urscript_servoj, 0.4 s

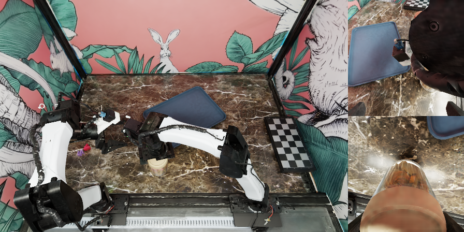R joints 69 123 115 -81 -2 55, 147 85 128, -5 2 -100, 23 -97 -3, 84. L joints 16 68 61 -80 58 87, 208 212 236, 22 -82 -53, -96 -26 0, 93. Camera -139 8 871, 55 1 -83, 0 -100 -2
servoj([1.1969, 2.1464, 2.0024, -1.4202, -0.0382, 0.9556]) # right
rq_move(26) # right
servoj([0.2716, 1.1844, 1.0586, -1.4009, 1.0131, 1.5230]) # left
rq_move(0) # left

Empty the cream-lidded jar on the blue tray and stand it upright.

servoj([0.9347, 1.8200, 1.6294, -1.1049, -0.3373, 0.7105]) # right
rq_move(136) # right
servoj([0.2100, 1.1555, 1.0103, -1.2791, 1.0052, 1.3993]) # left
